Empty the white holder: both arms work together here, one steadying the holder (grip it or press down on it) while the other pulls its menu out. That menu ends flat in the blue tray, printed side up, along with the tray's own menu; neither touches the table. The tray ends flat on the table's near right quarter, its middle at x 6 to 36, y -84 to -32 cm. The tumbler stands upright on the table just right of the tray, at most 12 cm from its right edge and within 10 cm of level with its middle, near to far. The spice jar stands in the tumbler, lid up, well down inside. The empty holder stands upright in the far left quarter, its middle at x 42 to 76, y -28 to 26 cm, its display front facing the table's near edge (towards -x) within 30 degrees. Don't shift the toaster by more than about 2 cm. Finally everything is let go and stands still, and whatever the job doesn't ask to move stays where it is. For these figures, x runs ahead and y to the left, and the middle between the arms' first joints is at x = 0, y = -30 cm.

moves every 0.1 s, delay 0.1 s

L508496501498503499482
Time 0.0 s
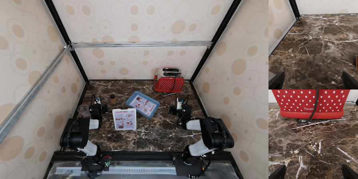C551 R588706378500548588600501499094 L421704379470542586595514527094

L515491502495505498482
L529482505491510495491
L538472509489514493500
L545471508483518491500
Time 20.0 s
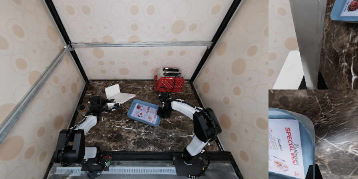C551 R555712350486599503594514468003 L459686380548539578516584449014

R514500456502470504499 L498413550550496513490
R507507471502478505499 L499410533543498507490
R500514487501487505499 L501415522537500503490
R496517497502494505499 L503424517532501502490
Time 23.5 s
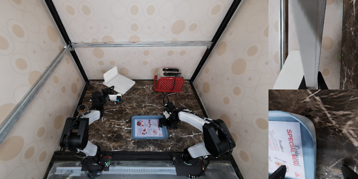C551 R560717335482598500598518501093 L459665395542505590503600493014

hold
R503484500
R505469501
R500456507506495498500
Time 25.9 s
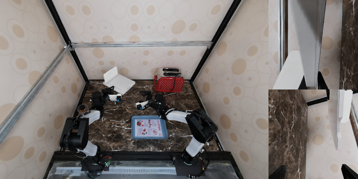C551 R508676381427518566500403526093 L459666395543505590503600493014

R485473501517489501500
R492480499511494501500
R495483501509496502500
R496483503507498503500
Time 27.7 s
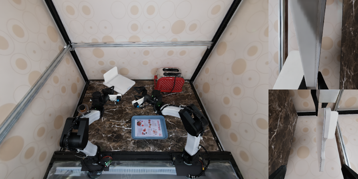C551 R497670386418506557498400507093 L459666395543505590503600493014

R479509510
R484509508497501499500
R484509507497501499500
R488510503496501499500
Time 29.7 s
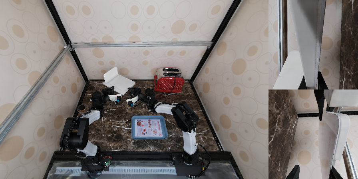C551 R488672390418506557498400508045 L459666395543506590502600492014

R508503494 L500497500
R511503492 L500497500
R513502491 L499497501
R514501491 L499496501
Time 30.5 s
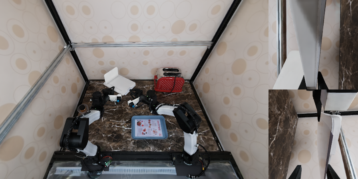C551 R490672387418506557499400508042 L460667395543507590502600492014

R507501497 L499497500
R507502498 L499497500
R507502498 L499498500
R505503498
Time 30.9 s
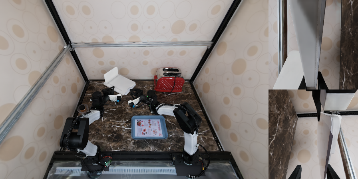C551 R491672387418505557499400507042 L460666395543506590502600493014

R503504499
R502505499
R501505499
R501505499
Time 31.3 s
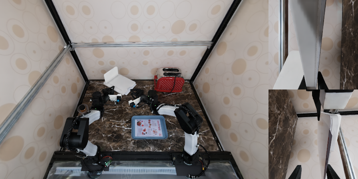C551 R492671386418505557499400508042 L460666395544505590503600493014

R500505500
R500505500
R500505500
R500504500
R500504500
R500504500
R500504500
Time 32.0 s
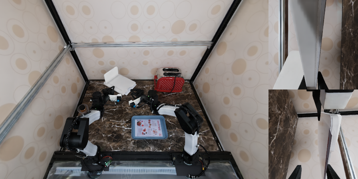C551 R492672386418506557499400508042 L460666395544505590503600493014

R500503500
R500503500
R500503500
R500503500
R500503500
R500503500
R500502500
R500502500
R500502500
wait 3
R501501500500500499533
R501501499500500499533
R501488500502500501517
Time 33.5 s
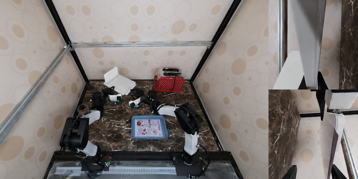C551 R492675386418510557496401511066 L460666395543505590503600493014

R501473501504500503500
R500466502504500503500
R498459503505500503500
R495458506506499504500
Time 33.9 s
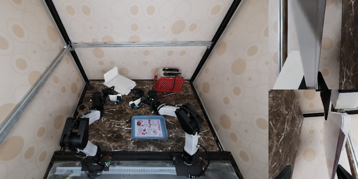C551 R493675386418513556494401514075 L460666395543505590503600493014

R492457508507499505500
R492458507509499506500 L502501499
R492460506509500506500 L503502499
R493462505510500507500 L503503499
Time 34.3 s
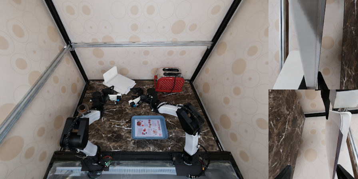C551 R492674387419517556492402517075 L459665395541504591504600494014

R493462505510500507500 L503503499
R494462505510500507500 L503503499
R494462505510500507500 L502503499
R494462505511500507500 L502503499
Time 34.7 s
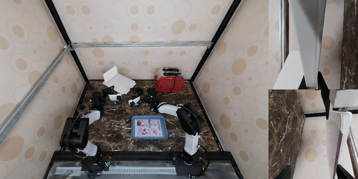C551 R492674387419517556491402518075 L459665395542504591504600494014

R494462505511500507500 L501503500
R496465504510500507500 L500503500
R498472503508500506500 L500503500
R499480502506500505500 L499502501
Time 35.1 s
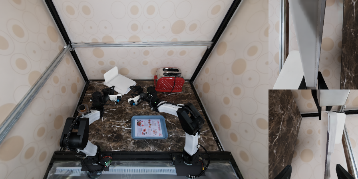C551 R491669388418513556494401514075 L460665395543504590504600494014

R499485501505500503500
R500489500503500502500
R500494499
R501497499
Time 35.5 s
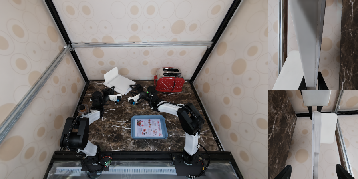C551 R491666389418508557497400509075 L460666395543505590503600492014

R501498499 L499498501
R501498499 L499498501
R500498499
R500498499
R501498499
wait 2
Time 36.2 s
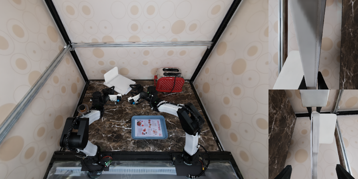C551 R491665389418507557497400509075 L460666395543505590503600493014

R500502500
R500504500
R500504500
R500504500499500500460
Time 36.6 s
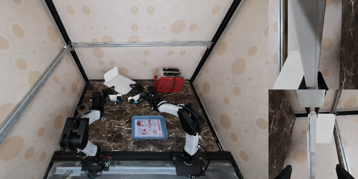C551 R491664388418506557498400508075 L460666395543505590503600493014

R500504501499500500460
R500504501499500500460
R500504501499500500465
R499504500499500500475
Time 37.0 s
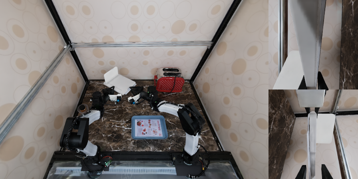C551 R491664388418507557497400509015 L460666395543505590503600493014

R499502500
R509501494 L500503499
R520500488 L500503499
R536499475 L500503499
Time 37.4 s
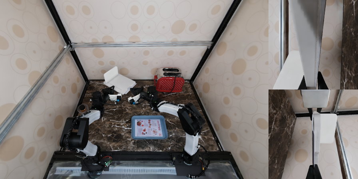C551 R492665388418507557498400509001 L460665395543505590503600494014

R549497467 L500502499
R556495461 L500502499
R557493459
R557491460 L500502499
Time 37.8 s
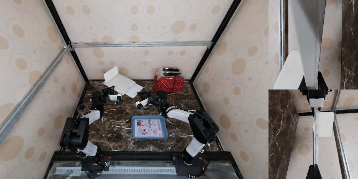C551 R507665377419508557497401510001 L460665395543505590502600494014

R557490460
R553489462
R551490463
R539496471497498497500
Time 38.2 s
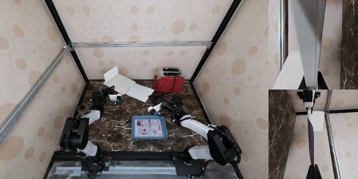C551 R527657364418503558501400506000 L460665395543505590503600493014

R529502477496498496500 L500502499
R513512486494497496500 L500502499
R503520491492496496500
R499522495492497497500
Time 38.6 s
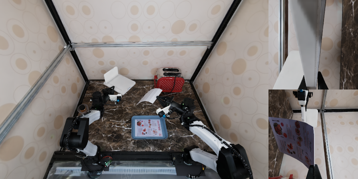C551 R536652358419501558500400503000 L460666395543505590503600493014

R499519496494498497500
R500517497495499498500
R500516498495499498500
R500512498496499498500
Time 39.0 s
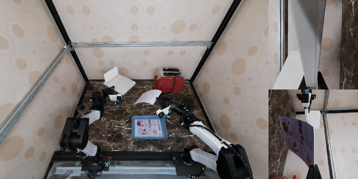C551 R536654358418504557499400506000 L460666395543505590503600493014

R500507500
R500504500
R500502500
hold
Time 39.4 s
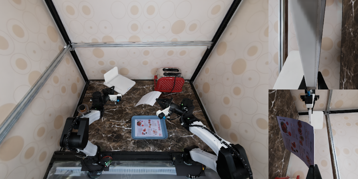C551 R536656357418507557498400508000 L460666395543505590503600493014

hold
hold
R498501496489504503500 L504505506491503494490
R496502492478508506500 L508509512483505487490
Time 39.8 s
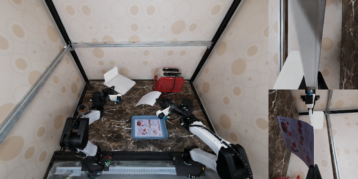C551 R536657357418507556498400509000 L460666395543505590503600493014

R494502487462516511500 L514515522469509477490
R492499484451521515500 L519519529460512470490
R495499487442527517500 L522529530451515465490
R499504489436530518500 L523539525444516462490
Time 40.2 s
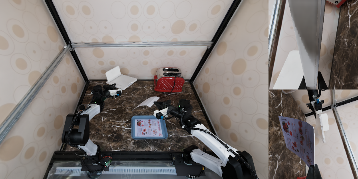C551 R532657352422520559508409541000 L463665403551515585521593471014

R502511489431532517500 L525544520440518460490
R503514487429533517500 L526544515438519458490
R502516485429533517500 L528540512438520457490
R500516481429532517500 L529535510438520457490
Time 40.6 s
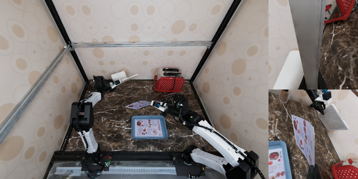C551 R530656350432545558537453580000 L468673415569530565542557429013

R499514478430531517500 L529532507441520458490
R497510475431530517500 L528531504443520459490
R494508472432528518500 L522533496453517466490
R492506470433527519500 L517534491461515473490
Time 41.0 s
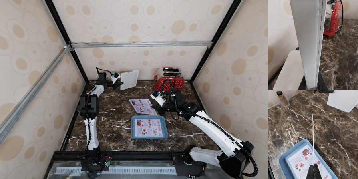C551 R529661347437567539563515576000 L474683425587527541542503409013

R491506470435526519500 L511530485472512482490
R490507468435525519500 L508523486482510487490
R488511471445522517500 L506519486488508490490
R488515475453519515500 L505519487492508492490
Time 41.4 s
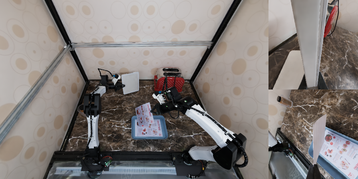C551 R527666341432572512571562533000 L477692426592524532537477410014

R498530482469512511500 L505519487492508493490
R507539492483507508500 L504520486491507493490
R522541499494503506500 L504519485490507493490
R532537502501501506500 L504516485491507494490
